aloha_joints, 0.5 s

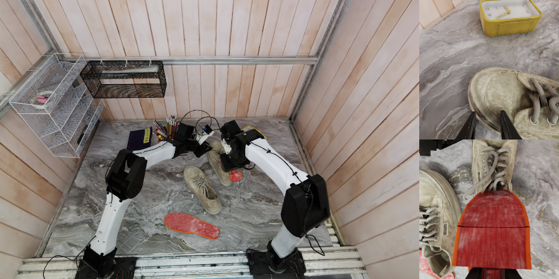R joints 25 94 82 -62 2 8, 326 -161 150, 25 8 -96, 29 -96 -1, 20. L joints -31 138 105 -8 24 17, 504 -73 57, 39 -70 -60, -86 -51 3, 30. Camera -134 -55 869, 64 -3 -76, -3 -100 0
[-0.532, 2.401, 1.830, -0.132, 0.416, 0.292, 0.32, 0.442, 1.642, 1.435, -1.085, 0.043, 0.133, 0.22]

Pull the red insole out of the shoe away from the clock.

[-0.535, 2.412, 1.829, -0.167, 0.424, 0.293, 0.32, 0.444, 1.646, 1.432, -1.088, 0.049, 0.137, 0.00]
